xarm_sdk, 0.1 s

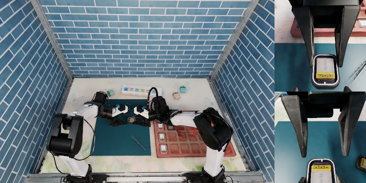R 306 63 102, -1 92 -39, 100 1 1, 36. L 311 117 106, 3 -86 -51, -100 -3 -1, 55. Camera -121 65 881, 64 -2 -77, -1 -100 2
right.set_servo_cartesian([305.6, 62.7, 101.7, 178.7, -67.2, 91.8])
right.set_gripper_position(325)
left.set_servo_cartesian([311.2, 117.5, 106.2, -179.4, -59.1, -88.7])
left.set_gripper_position(504)

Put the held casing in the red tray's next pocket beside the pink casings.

right.set_servo_cartesian([301.2, 36.5, 100.4, 180.5, -67.2, 86.2])
right.set_gripper_position(266)
left.set_servo_cartesian([315.7, 138.7, 108.3, -179.4, -59.6, -82.1])
left.set_gripper_position(508)
